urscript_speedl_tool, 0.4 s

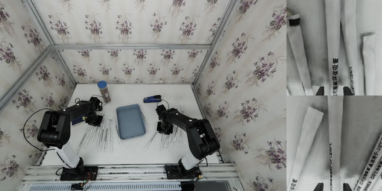R 153 839 366, 1 100 -1, 98 -1 -20, 21. L -322 841 423, 0 100 -1, 99 0 -14, 20. Camera 861, 1 76 65, 100 -1 0

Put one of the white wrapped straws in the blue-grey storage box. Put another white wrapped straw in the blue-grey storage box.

speedl(in_tool([-0.002, 0.001, 0.012, 0.00, 0.00, 0.00]), a=5) # right
rq_move(196) # right
speedl(in_tool([0.001, 0.000, 0.011, 0.00, 0.00, 0.00]), a=5) # left
rq_move(199) # left
